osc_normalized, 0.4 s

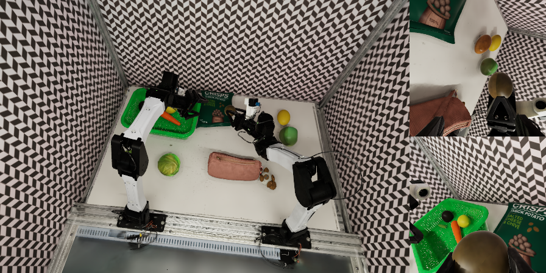R 463 -36 213, 70 70 -11, 61 -68 -41, 42. L 451 103 235, 28 -78 -57, 38 -45 81, 68. Camera -129 42 978, 51 3 -86, 10 -99 2

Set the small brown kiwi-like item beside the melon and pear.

[-0.017, -0.259, -0.175, -0.331, 0.285, -0.069, 1.00, 0.082, 0.203, -0.152, 0.365, 0.076, 0.244, -0.44]
